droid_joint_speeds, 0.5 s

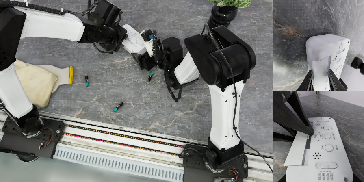R joints 32 125 43 59 -21 -9, 375 1 17, 54 76 -36, 82 -58 1, 75. L joints -31 105 59 -7 2 -86, 380 69 48, 49 -34 -80, 66 -46 59, 27. Camera -104 -73 710, 39 8 -92, 18 -98 -1

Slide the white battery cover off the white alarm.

[0.00, -0.01, 0.00, -0.02, 0.00, 0.00, 0.63, 0.04, 0.02, 0.01, 0.00, 0.06, 0.07, 0.70]
